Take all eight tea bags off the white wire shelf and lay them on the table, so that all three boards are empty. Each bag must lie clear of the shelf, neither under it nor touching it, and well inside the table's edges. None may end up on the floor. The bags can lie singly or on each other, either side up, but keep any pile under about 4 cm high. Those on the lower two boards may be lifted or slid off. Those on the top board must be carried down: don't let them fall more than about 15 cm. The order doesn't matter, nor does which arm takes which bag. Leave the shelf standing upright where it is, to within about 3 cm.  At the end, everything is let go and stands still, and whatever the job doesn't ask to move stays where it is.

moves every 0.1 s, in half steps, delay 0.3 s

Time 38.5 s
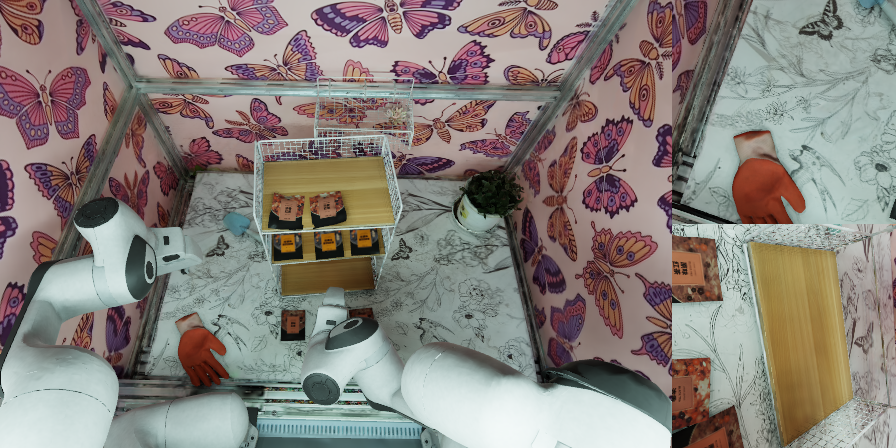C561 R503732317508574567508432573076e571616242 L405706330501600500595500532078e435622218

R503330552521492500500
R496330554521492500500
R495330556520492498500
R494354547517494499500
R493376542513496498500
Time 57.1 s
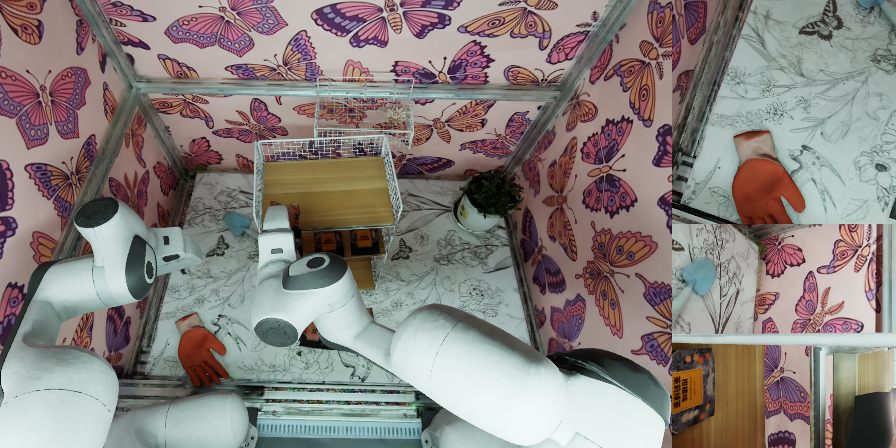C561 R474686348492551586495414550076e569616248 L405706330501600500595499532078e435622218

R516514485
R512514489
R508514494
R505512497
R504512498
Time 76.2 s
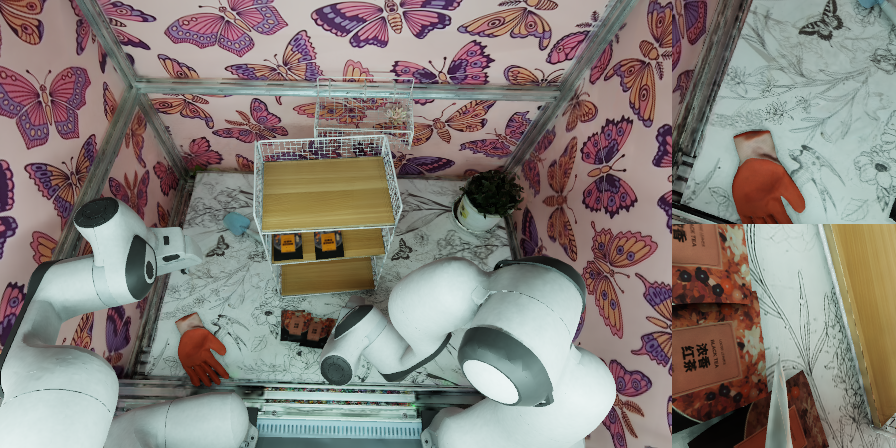C561 R516766318516583554522444580003e565624283 L405706330501600500595499532078e435622218

R508498496
R507500495
R504500495
hold
hold
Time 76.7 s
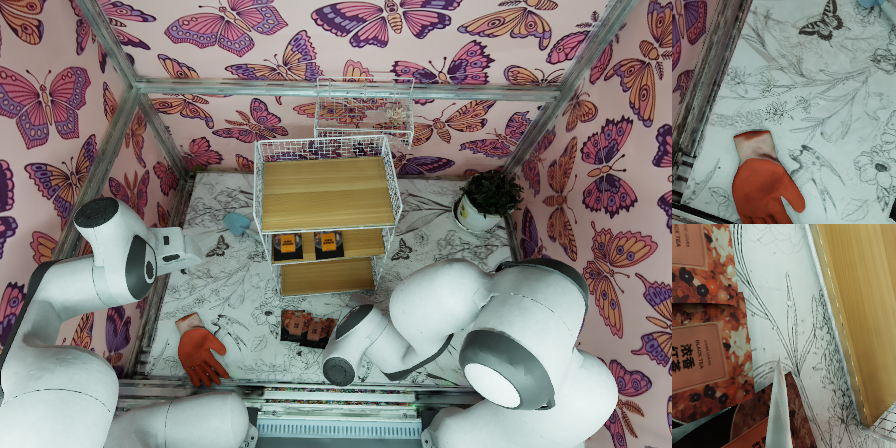C561 R516766319516582556522442579003e565623282 L405706330501600500595499532078e435622218

hold
R497498497499500502540
R497498497499500502540
R490464478500500500540
R484430460500500500540
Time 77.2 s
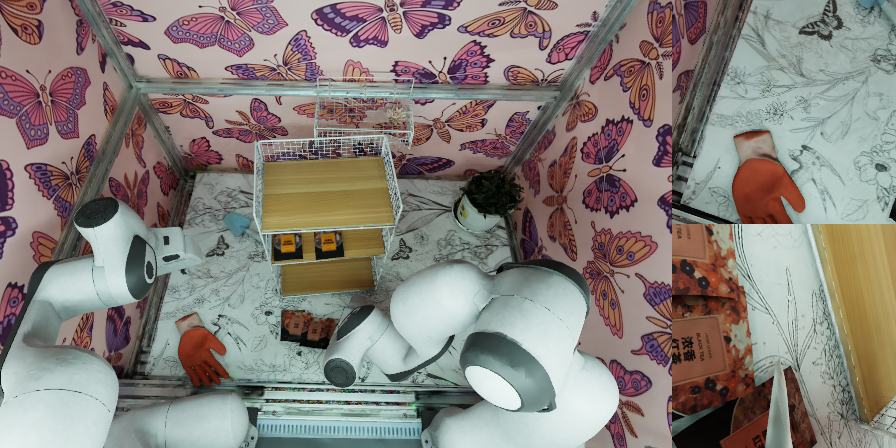C561 R517766319516582556522442579006e565623281 L405706330501600500595499532078e435622218

R471382478515492497531
R465342507534484494520
R463322550552476492500
R463316574562472489500
R462324585562472489500
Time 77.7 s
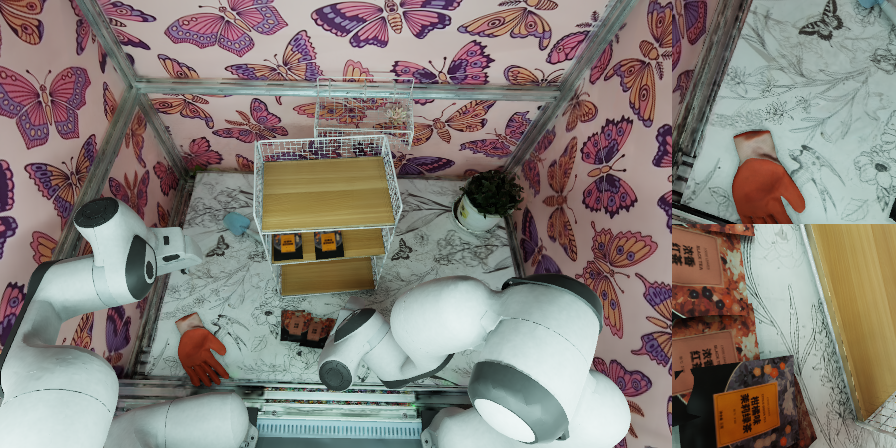C561 R513758316515581556522442578076e566620271 L405706330501600500595499532078e435622218

R459334591562470489500
R460358584554472488500
R461382577545478491500
R472426555526488494500
R479462534513496498500
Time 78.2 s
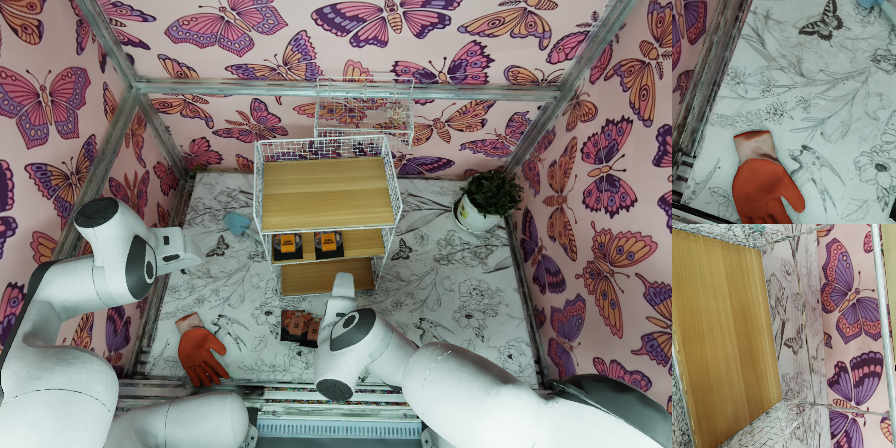C561 R507726330505553585506415553076e568616240 L405706330501600500595499532078e435622218

R486484520
R487494512
R488496511
R488496511
R488498508
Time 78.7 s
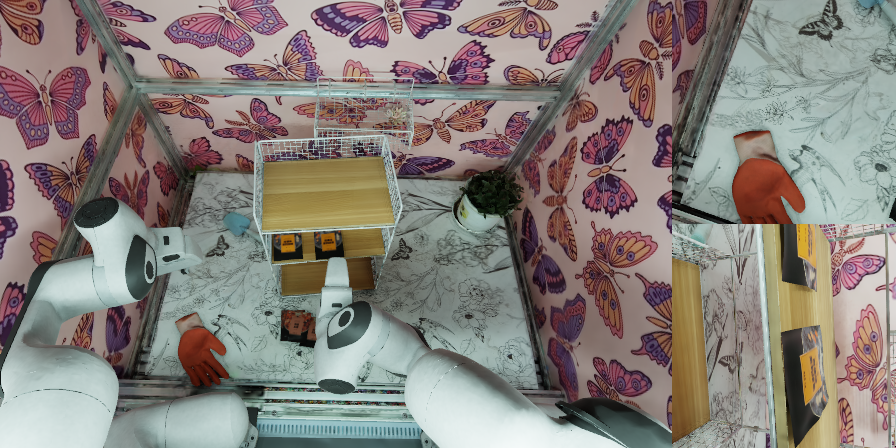C561 R504715337501540592500408540076e569617235 L405706330501600500595499532078e435622218

R491502508
R493506505
R495508503
R496508502
R497506500
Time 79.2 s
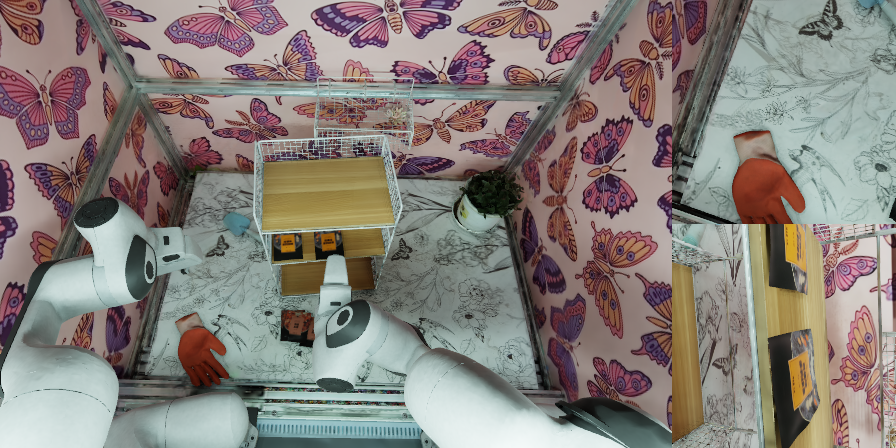C561 R503713338500538592501408538076e569617235 L405706330501600500595499532078e435622218

hold
hold
hold
hold
hold
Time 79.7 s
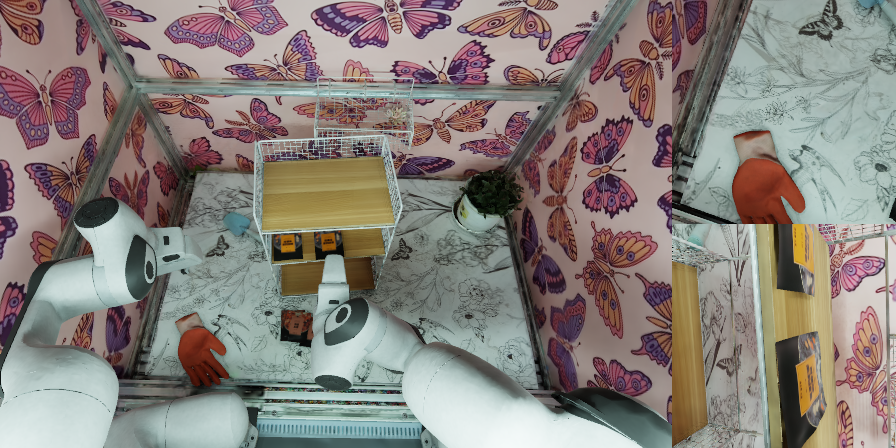C561 R502715339501540592500408540076e568617238 L405706330501600500595499532078e435622218

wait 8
R490512539
R482528579
R474546611500500503500
R464568629493500505500
R467578598488502508500
R471578559487502510500
R479572522488502508500
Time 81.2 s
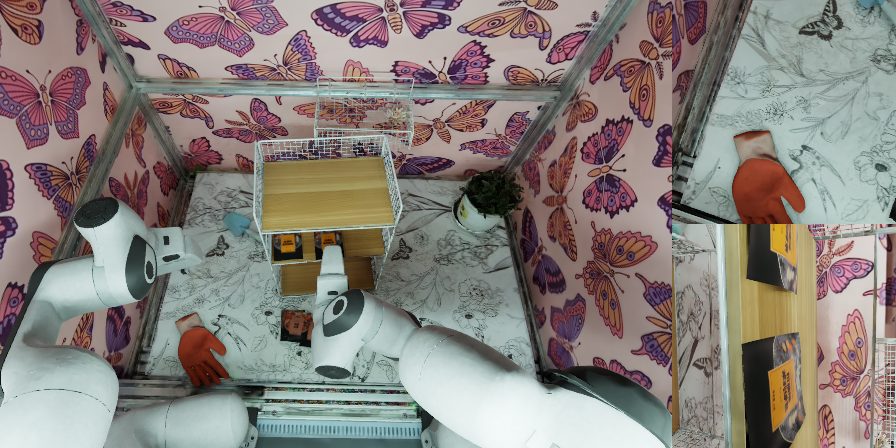C561 R502714347500534594496406534076e567616246 L405706330501600500595499532078e435622218

R485560496493500505500
R492548485498500506500
R493542481
R494534476
R498530472
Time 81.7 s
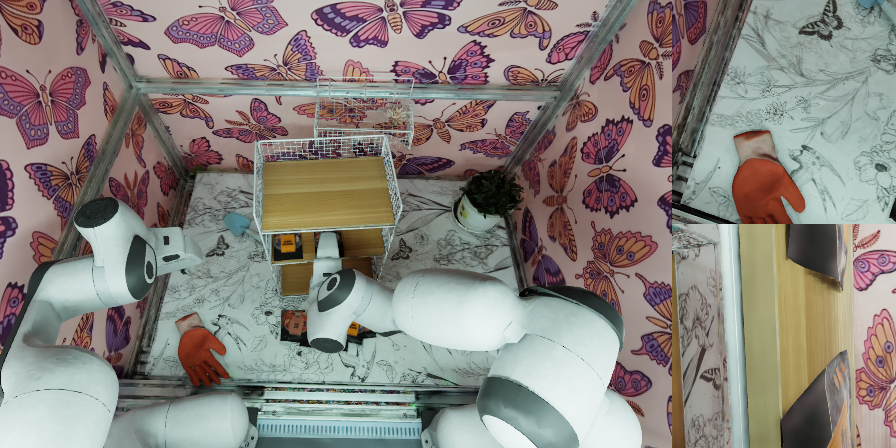C561 R499724357501538592498408539076e567618269 L405706330501600500595499532078e435622218

R501526464
R504522459
R506518456
R508514454
R511512457
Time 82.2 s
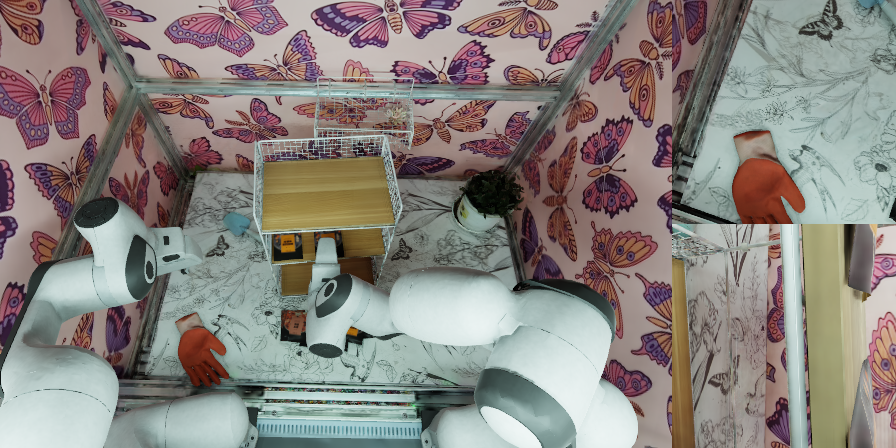C561 R498727355500538592499408538076e567619272 L405706330501600500595499532078e435622218

R515512458
R518512463
R519512469497506500500
R518512473497506500500
R518512476496506502500
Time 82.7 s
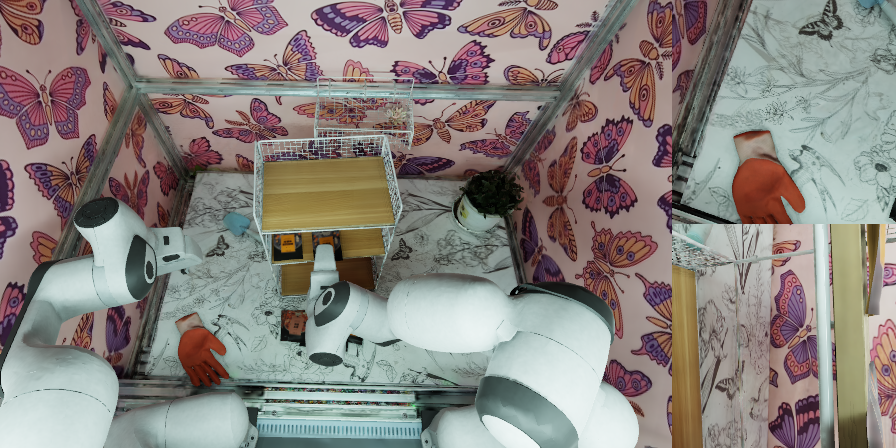C561 R497728351498538593498407538076e567619270 L405706330501600500595499532078e435622218

R518512476496506502500
R517512477496506502500
R515510479496506502500
R513510482
R509510489
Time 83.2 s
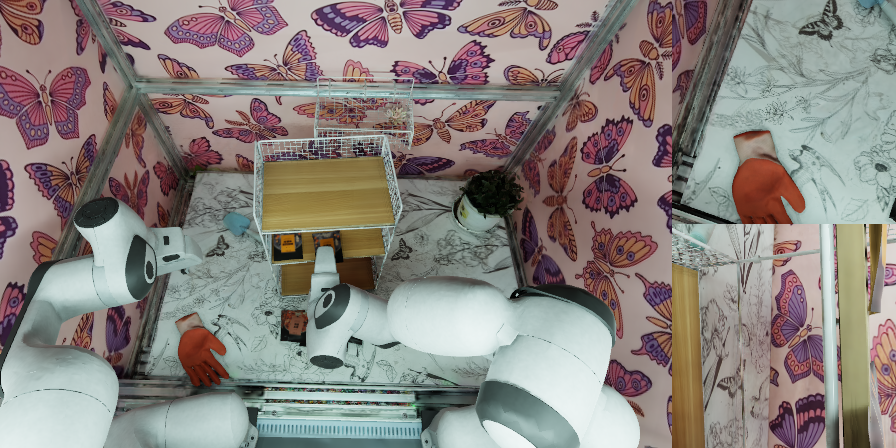C561 R497728350498538593498407538076e566618269 L405706330501600500595499532078e435622218

R507510495
R503510500
R500508503
R500488503
R500468500
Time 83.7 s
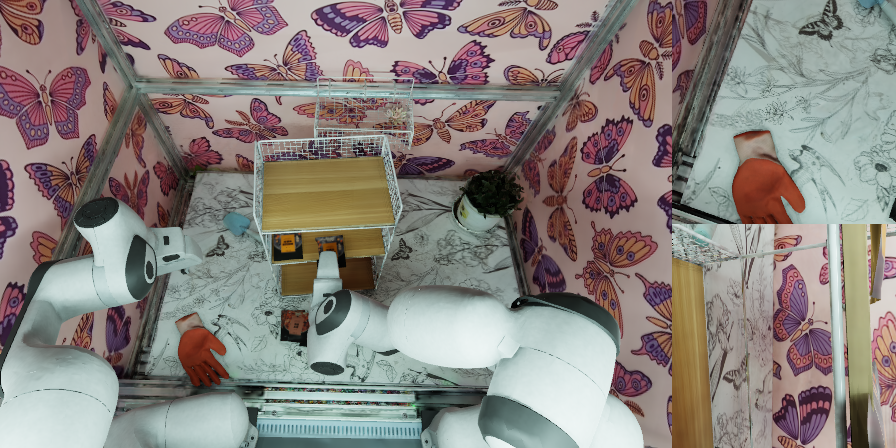C561 R499728347500538593500407538077e566618266 L405706330501600500595499532078e435622218

R501446498497500500460
R503428500500498497460
R502434501501496496460
R500454500501496496460
R500464503502496494480
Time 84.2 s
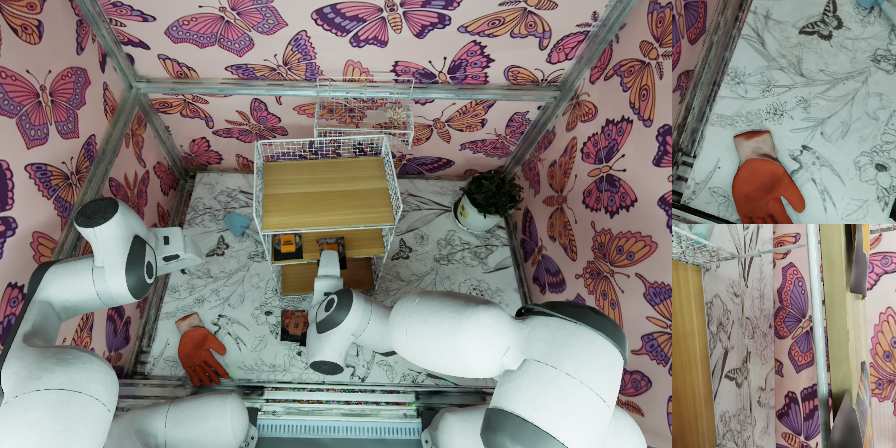C561 R499725347501540592502408540053e566617262 L405706330501600500595499532078e435622218

R499474504498496496492
R497464503497496495495
R496446505497498495500
R495450506497496495500
R492458506500496494497
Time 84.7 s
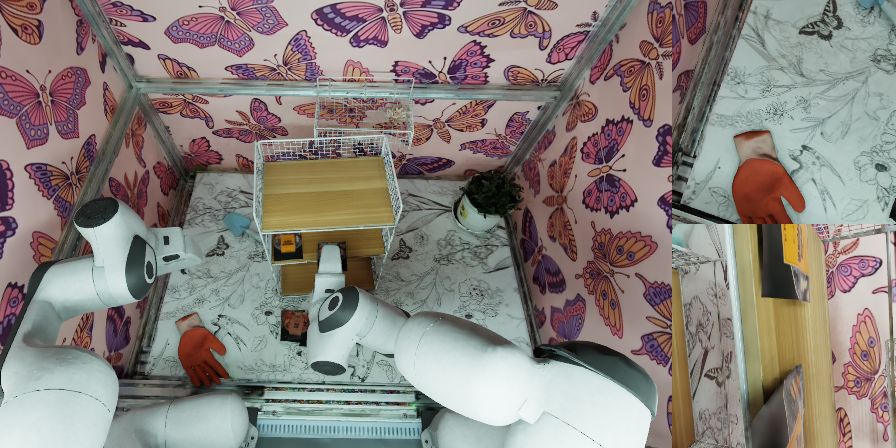C561 R500717346500538593502407538005e567616249 L405706330501600500595499532078e435622218

R492472506501496496497
R494482508501496496498
R492486509500496494498
R492486509501496496498
R492486509501496496498
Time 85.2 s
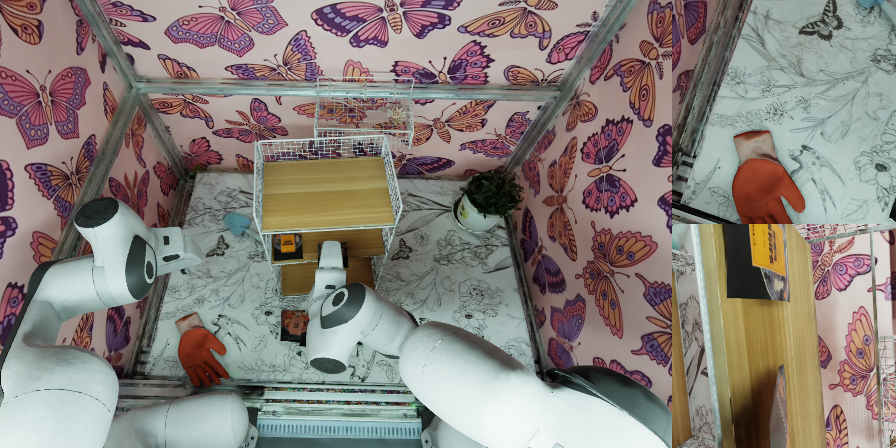C561 R500712346501539592503408539003e567616243 L405706330501600500595499532078e435622218

R491486508
R489488507
R490492505
R495496503
hold
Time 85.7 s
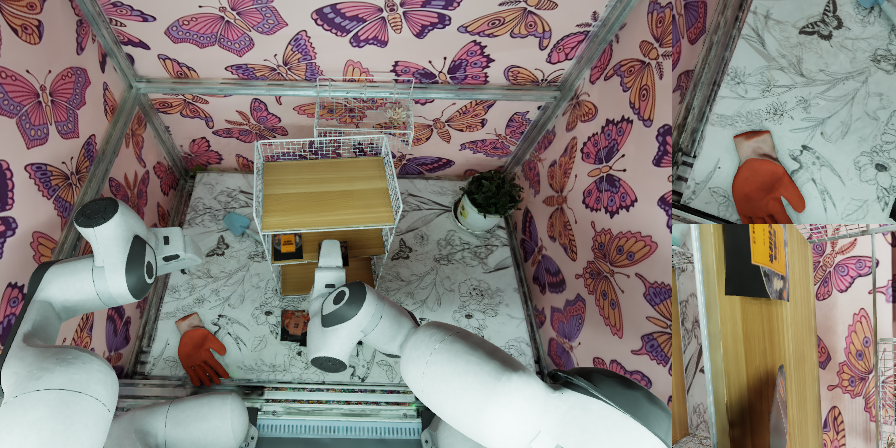C561 R500711346501539592500408539003e568616243 L405706330501600500595499532078e435622218

hold
R500504500
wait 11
R522502471497500500498
R545502441494500500498
R574506398489504501498
R597500364490506499498
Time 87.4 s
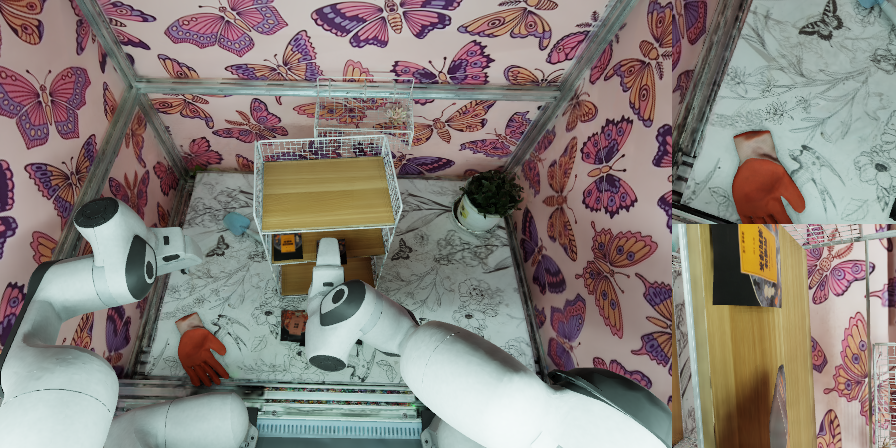C561 R499710347500539592500408539003e568616242 L405706330501600500595499532078e435622218

R577532360482508500497
R553574367472510502497
R515618399462512502498
R479646432452514501498
R452666454443514502498
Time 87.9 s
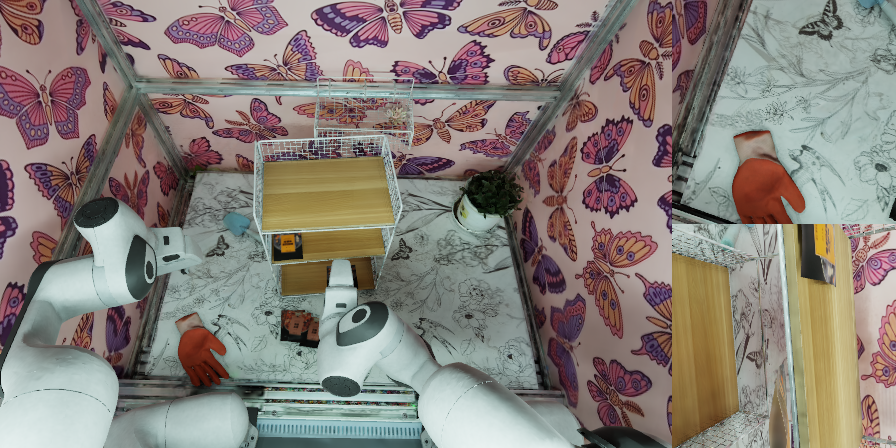C561 R507716329501552586502414552003e572618229 L405706330501600500595499532078e435622218

R438684465439516504498
R439684482448518503498
R441682492458514503498
R455658501472510505498
R465634504482508506498
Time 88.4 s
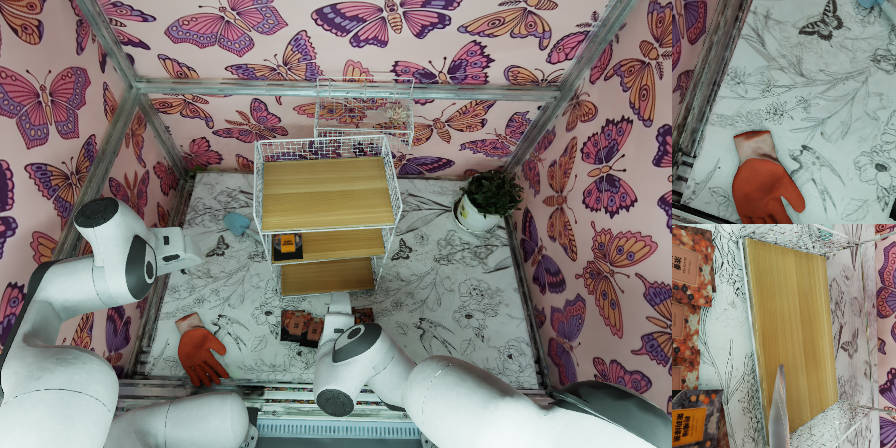C561 R505740315505572569504431572003e569617243 L405706330501600500595499532078e435622218

R477586509490506505498
R481542513
R483510514506502505498
R484490515510500506498
R488486514512500505498
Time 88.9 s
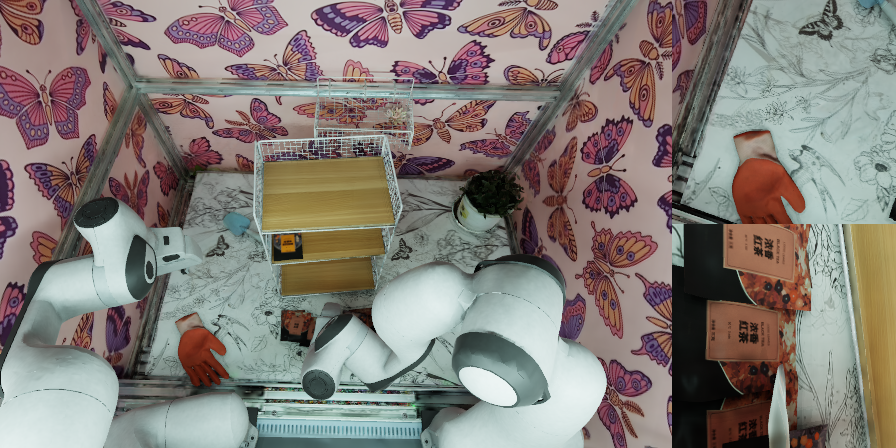C561 R501765313509584554509445583003e561625284 L405706330501600500595499532078e435622218

R490488512510498503498
R492488509509500502498
R496490507506500502498
R499492504
R502494501
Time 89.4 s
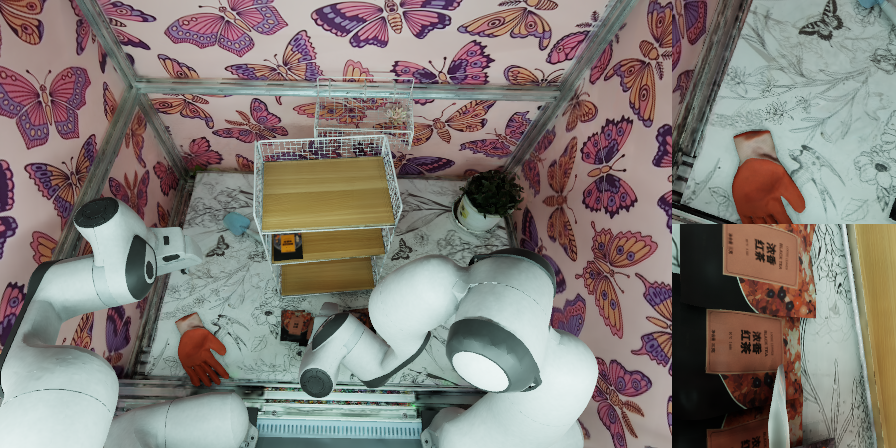C561 R499766314508583555510444582003e561627288 L405706330501600500595499532078e435622218

R503496500
hold
R504500498
R503502497
R504502495
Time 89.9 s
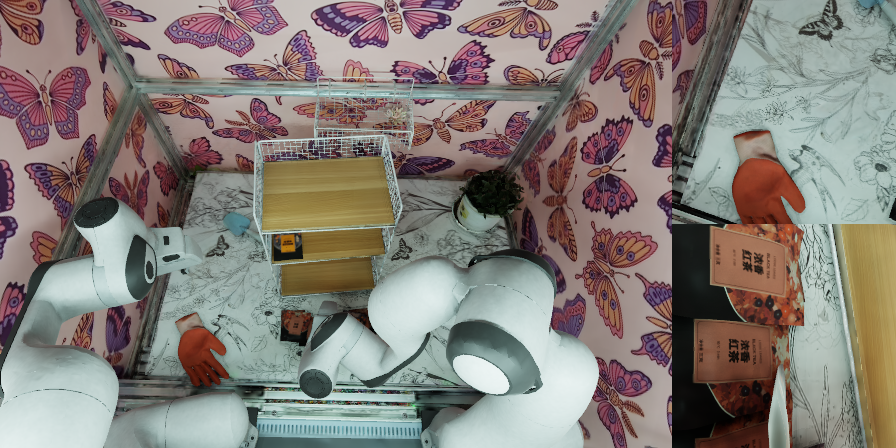C561 R498765315507582557511443581003e560627287 L405706330501600500595499532078e435622218

R504502495
R504502495
R503502497
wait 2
R501498498500500500540
R500496497500500500540
R495460478503498500540
R491424458503498500540
R472378481518494500532
R459342518534488497520
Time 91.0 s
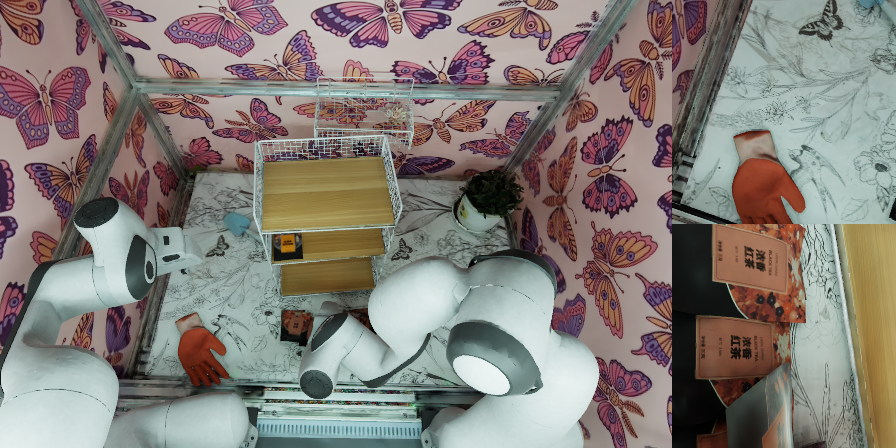C561 R499765314507582557510443581039e561626285 L405706330501600500595499532078e435622218

R447324565549482497500
R439324593556480495500
R432332608559480495500
R421338614559478495500
R424366601551480496500
